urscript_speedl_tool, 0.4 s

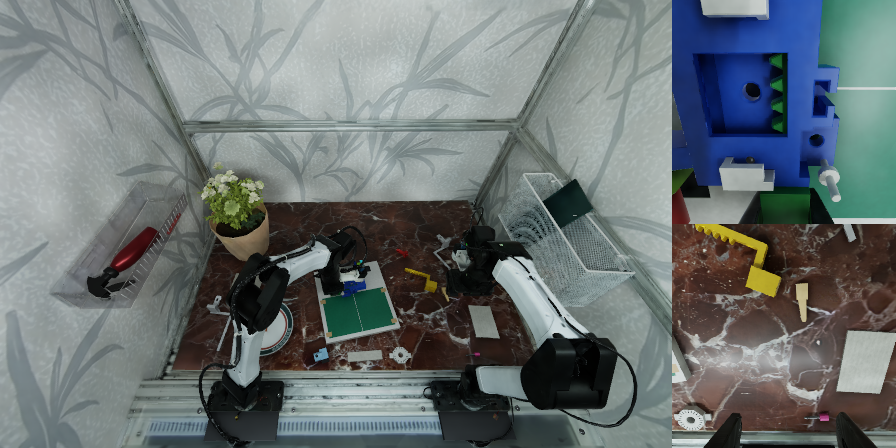R 357 749 370, 0 99 13, 100 0 0, 59. L -14 856 432, 8 100 1, 21 -1 -98, 24. Camera 902, 0 77 64, 100 1 0

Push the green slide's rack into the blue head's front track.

speedl(in_tool([0.000, 0.000, 0.000, 0.00, 0.00, 0.00]), a=5) # right
rq_move(93) # right
speedl(in_tool([0.000, 0.002, 0.000, -0.01, -0.01, -0.01]), a=5) # left
rq_move(154) # left
